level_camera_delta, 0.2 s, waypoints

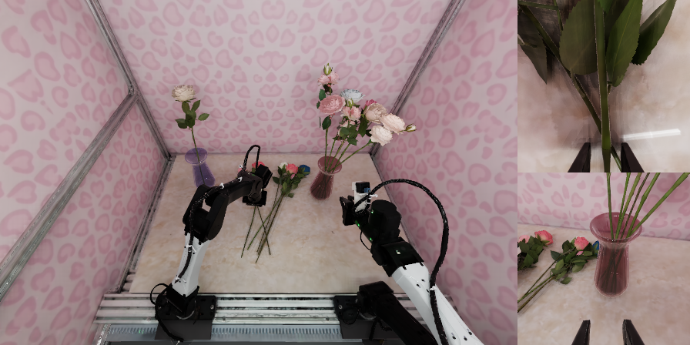R 297 644 409, -16 37 92, 99 0 17, 25. L -28 867 537, 3 97 23, 99 1 -14, 26. Camera 885, -1 77 64, 100 2 0

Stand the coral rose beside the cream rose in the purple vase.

R500500500500500500501 L499498501500500500501
